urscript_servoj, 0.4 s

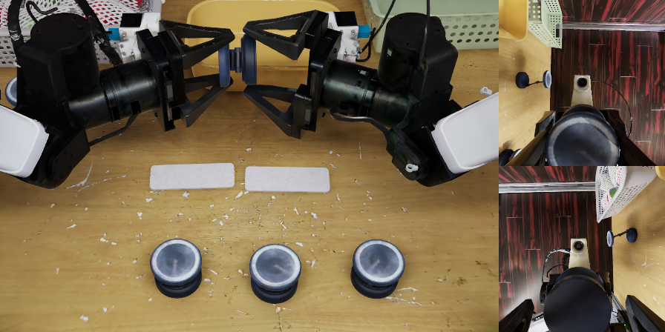R joints 29 91 32 59 -37 91, 309 -16 211, 41 91 -2, -2 -1 -100, 88. L joints -29 90 31 57 36 -90, 311 22 212, 43 -90 -2, 3 -1 100, 61. Camera -258 -1 726, 63 -1 -78, -1 -100 0
servoj([0.5032, 1.5914, 0.5616, 1.0230, -0.6379, 1.5905]) # right
rq_move(1) # right
servoj([-0.5056, 1.5654, 0.5465, 0.9977, 0.6227, -1.5725]) # left
rq_move(80) # left

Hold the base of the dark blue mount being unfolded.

servoj([0.5122, 1.5902, 0.5862, 0.9915, -0.6136, 1.5771]) # right
rq_move(117) # right
servoj([-0.5056, 1.5654, 0.5479, 0.9977, 0.6227, -1.5725]) # left
rq_move(196) # left
